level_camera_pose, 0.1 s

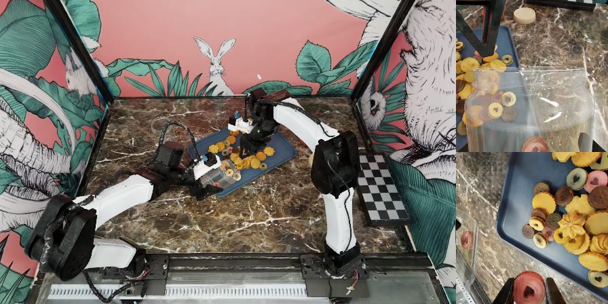R 47 740 482, -43 88 -18, 59 43 69, 28. L -51 743 388, 82 53 21, 26 -2 -96, 82. Camera 871, -1 83 55, 100 2 0
R512685370457588482559543569028 L487686347582553521526498404082

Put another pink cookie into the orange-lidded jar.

R510673363445582486562552558023 L487686347582553521526498404041
